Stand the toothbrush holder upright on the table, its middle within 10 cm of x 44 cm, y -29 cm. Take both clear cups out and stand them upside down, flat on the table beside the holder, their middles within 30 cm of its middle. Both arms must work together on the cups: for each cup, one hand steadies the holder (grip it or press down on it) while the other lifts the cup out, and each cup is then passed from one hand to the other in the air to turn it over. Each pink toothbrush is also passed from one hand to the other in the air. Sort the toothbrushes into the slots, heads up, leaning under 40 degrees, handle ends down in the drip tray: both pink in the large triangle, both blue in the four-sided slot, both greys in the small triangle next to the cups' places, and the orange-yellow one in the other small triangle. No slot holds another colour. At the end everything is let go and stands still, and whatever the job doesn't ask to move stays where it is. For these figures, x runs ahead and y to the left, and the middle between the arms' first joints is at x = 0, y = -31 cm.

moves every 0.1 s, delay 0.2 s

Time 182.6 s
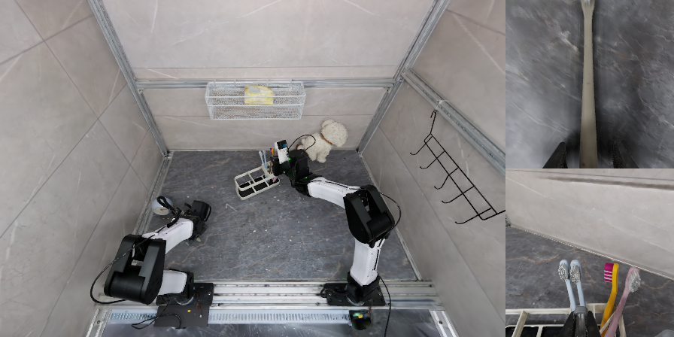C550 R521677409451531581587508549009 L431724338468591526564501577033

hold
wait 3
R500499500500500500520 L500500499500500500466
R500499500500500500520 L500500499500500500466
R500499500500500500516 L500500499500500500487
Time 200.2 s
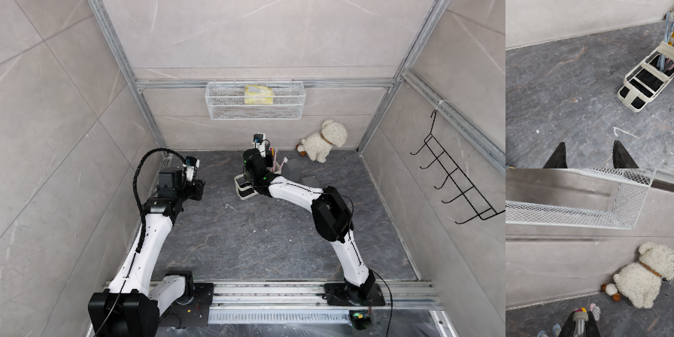C550 R516659410533505594594486468009 L446665367519558579597500476033

R501523499
R501521499
R501520499501501500492
R501518498
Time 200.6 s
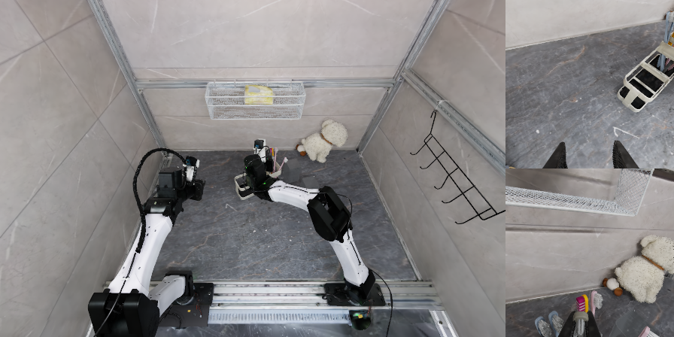C550 R516665409533505594594487468009 L446665367519558579597500476033

R501515498
R500513498
R500513498500501499492
R499515498
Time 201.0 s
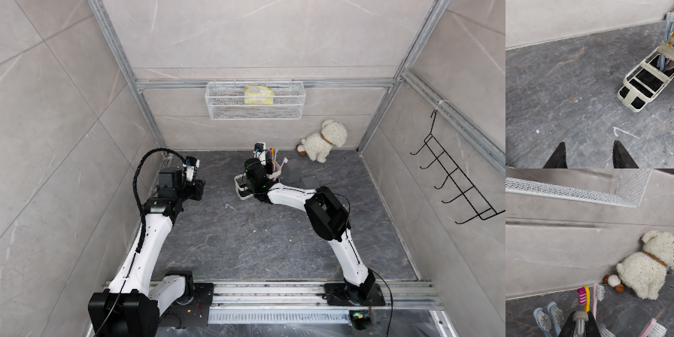C550 R516669409533505594594487468009 L446665367519558579597500476033

R499517498
R499516498
R499513497
R499510497
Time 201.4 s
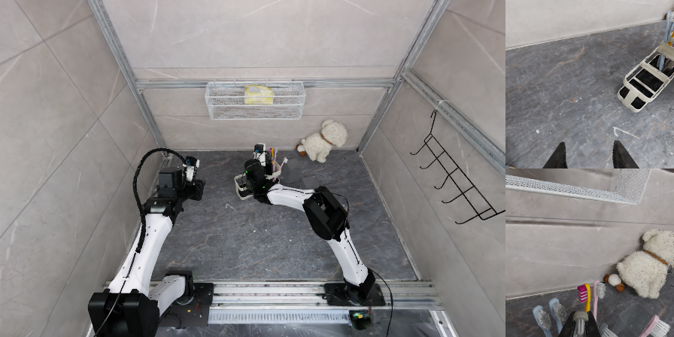C550 R516671409533504594594488468009 L446665367519558579597500476033

R500507497
R500507497
R500507497
R500506498
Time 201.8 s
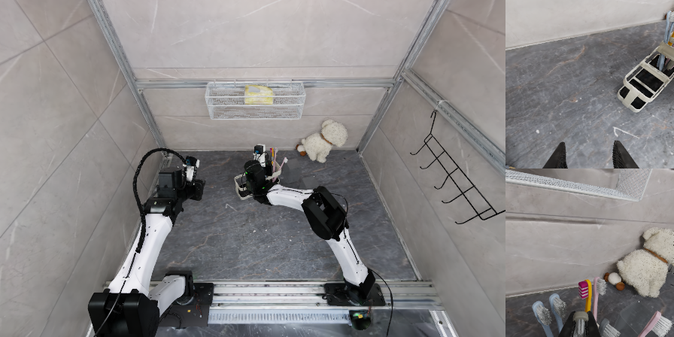C550 R516672409533505594594487468009 L446665367519558579597500476033

R500504499
R500502499
hold
hold
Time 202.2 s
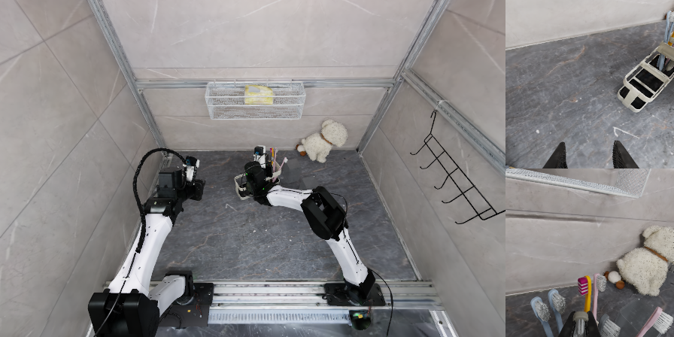C550 R516673409534505594594487467009 L446665367519558579597500476033

hold
hold
R500500500499500499520
R500500500499500499520
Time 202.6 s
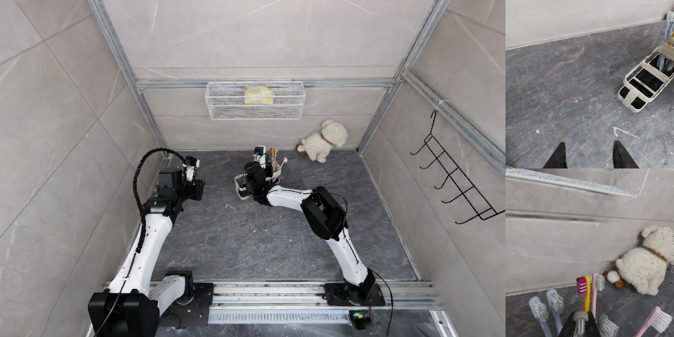C550 R517673409534504594593487467009 L446665367519558579597500476033

R500500500500500499516
hold
hold
hold
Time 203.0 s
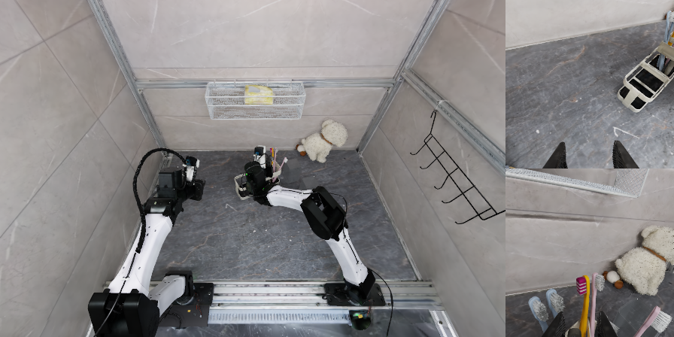C550 R517673409534504594593486466027 L446665367519558579597500476033

R499493497
R498486494
R496478487
R493469480
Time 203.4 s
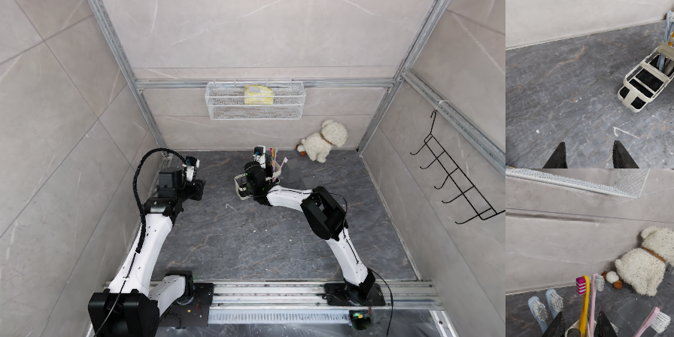C550 R517673409535504594593486466027 L446665367519558579597500476033

R495465471499497501500
R500460465498495503500
R512464463496491504500
R521471463494488505500
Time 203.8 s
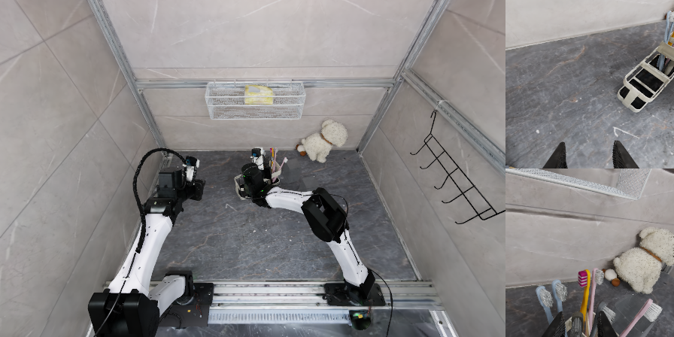C550 R515672404533506594593482468027 L446665367519558579597500476033

R527482466491484506500
R525488471490481506500
R515490480492484506500
R512493485491483506500
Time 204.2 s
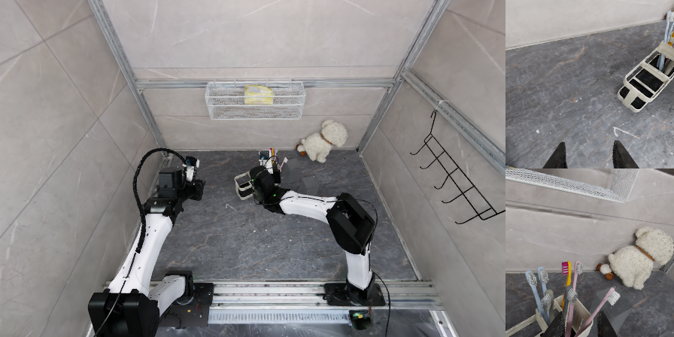C550 R522666392523514596596481479027 L446665367519558579597500476033

R510495487490482506500
R508497489491485504500
R505492490491484505500
R501492491490481506500
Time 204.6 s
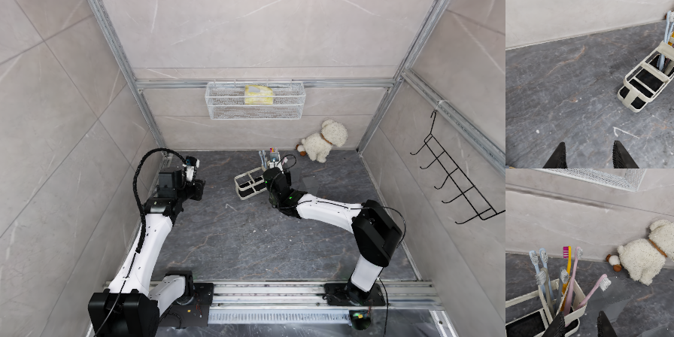C550 R527666388509524597598482496027 L446665367519558579597500476033

R503495489487478505500
R504494489486477506500
R501494487486476505500
R499496485486475504500
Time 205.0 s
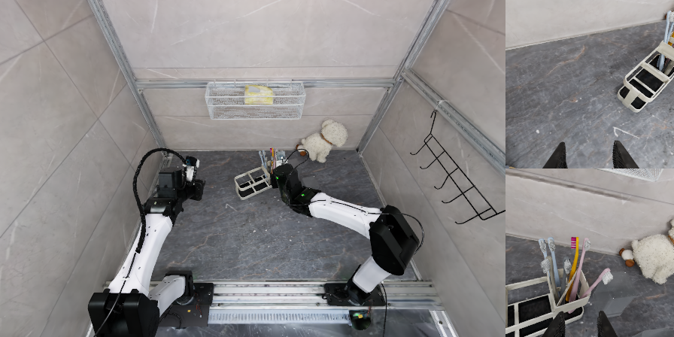C550 R529666386495532595598485510027 L446665367519558579597500476033

R497497486489480503500
R497495485490480503500
R497492485490479504500
R499487486491480505500
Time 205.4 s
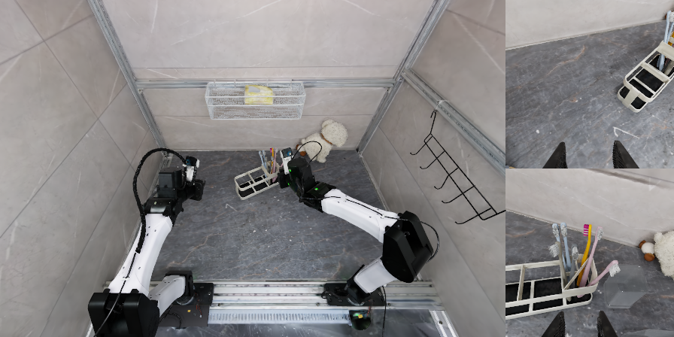C550 R531668385476546586595492531027 L446665367519558579597500476033

R498482487492481505500
R494478489496486505500
R493476490499490505500
R494478492501493504500
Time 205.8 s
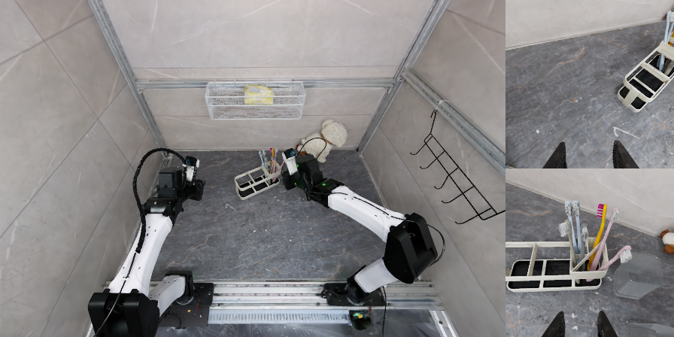C550 R533671383464555575589497545027 L446665367519558579597500476033

R497477494503495504500
R498476496504497504500
R499475497504498504500
R499477498504499504500
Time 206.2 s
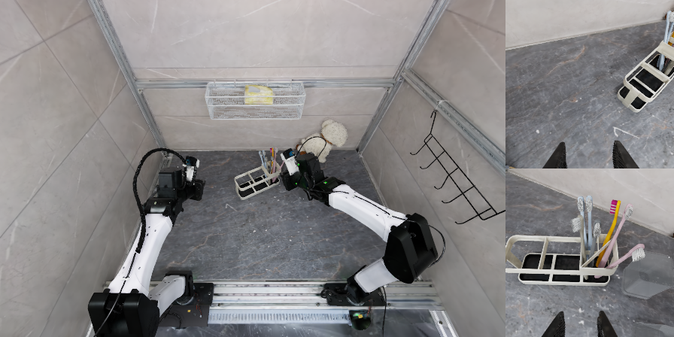C550 R531671382459557571586499550027 L446665367519558579597500476033

R500484499503499503500
R500494500
hold
R499503501
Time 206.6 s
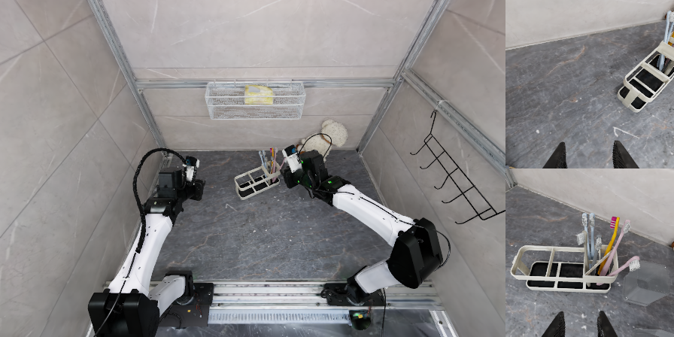C550 R531665381456553573586501552027 L446665367519558579597500476033

R500503501
R500502501
R500502501
R500502501
R500502501
R500502501
R500502501
R500502501
R500502501
R500502501
R499502500
R499502500
R499502500
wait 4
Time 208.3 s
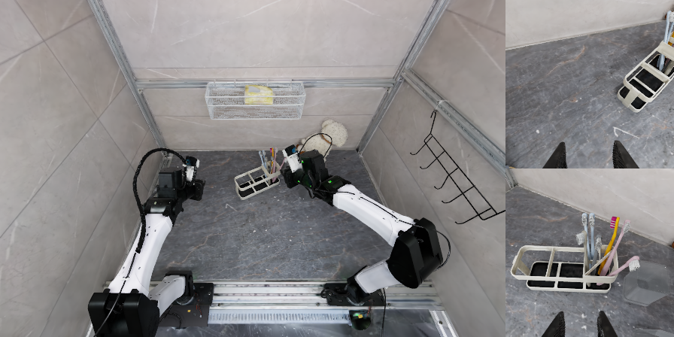C550 R531665381456553572586501552027 L446665367519558579597500476033

hold
hold
hold
hold
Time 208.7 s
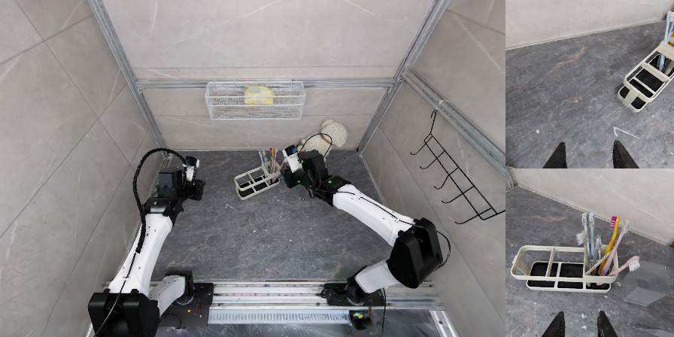C550 R531665381456553572586501552027 L446665367519558579597500476033

done
